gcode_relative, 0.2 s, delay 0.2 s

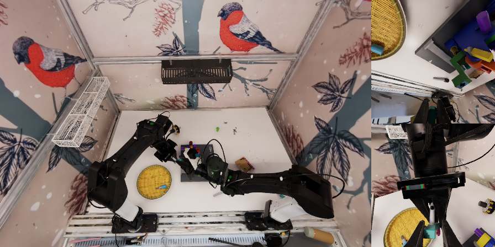R 214 92 223, 51 85 -15, 86 -52 -4, 19. L 243 122 177, -11 -41 -90, 71 -66 22, 12. Camera -119 63 883, 64 0 -77, -2 -100 -1

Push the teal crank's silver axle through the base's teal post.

T1 G91 G1 X-0.2 Y-0.1 Z0.7 A0.1 B0.0 C0.0 S0.0
T2 G91 G1 X0.4 Y0.7 Z-0.5 A0.1 B-0.2 C0.2 S24.2
